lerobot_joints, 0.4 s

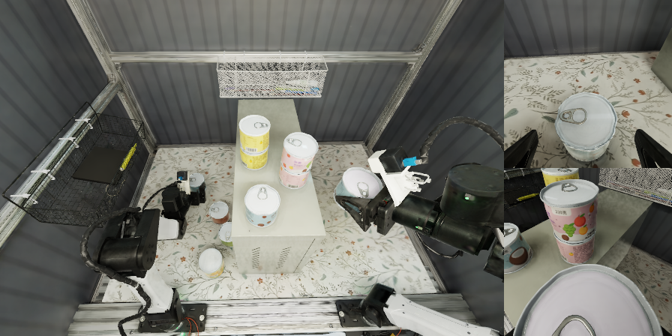R joints 39 53 91 -62 1 -1, 185 -156 425, 71 58 -41, 64 -77 1, 73. L joints 3 103 32 53 8 2, 448 301 80, 95 -9 -31, -10 -100 -1, 91. Camera -51 60 794, 63 -1 -77, -2 -100 -1
{"right_j1.pos": 38.9, "right_j2.pos": 53.3, "right_j3.pos": 91.4, "right_j4.pos": -61.8, "right_j5.pos": 0.7, "right_j6.pos": -0.7, "right_grip.pos": 80, "left_j1.pos": 2.8, "left_j2.pos": 103.5, "left_j3.pos": 32.4, "left_j4.pos": 53.2, "left_j5.pos": 7.5, "left_j6.pos": 2.3, "left_grip.pos": 99}

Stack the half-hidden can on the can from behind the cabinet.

{"right_j1.pos": 65.9, "right_j2.pos": 66.6, "right_j3.pos": 108.1, "right_j4.pos": -68.5, "right_j5.pos": 26.7, "right_j6.pos": 12.1, "right_grip.pos": 35, "left_j1.pos": 2.8, "left_j2.pos": 103.5, "left_j3.pos": 32.4, "left_j4.pos": 53.2, "left_j5.pos": 7.5, "left_j6.pos": 2.3, "left_grip.pos": 100}
